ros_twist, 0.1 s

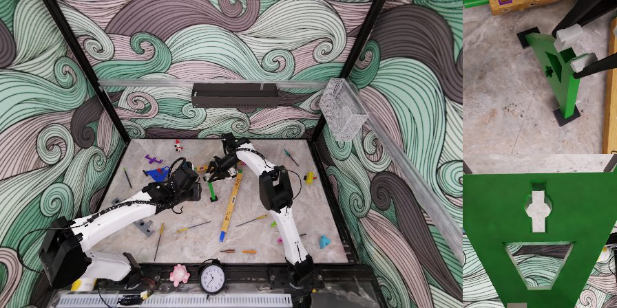R 381 42 133, -26 74 -62, -94 -35 -2, 38. L 295 90 169, 61 -21 -77, -10 -98 18, 46. Camera -134 -53 896, 65 -1 -76, 0 -100 1

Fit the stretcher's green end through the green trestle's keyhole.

right_twist: {linear: {x: -0.003, y: 0.002, z: 0.001}, angular: {x: 0.00, y: 0.00, z: 0.00}}
right_gripper: {position: 0.000}
left_twist: {linear: {x: 0.000, y: 0.000, z: 0.000}, angular: {x: 0.00, y: 0.00, z: 0.00}}
left_gripper: {position: 0.046}
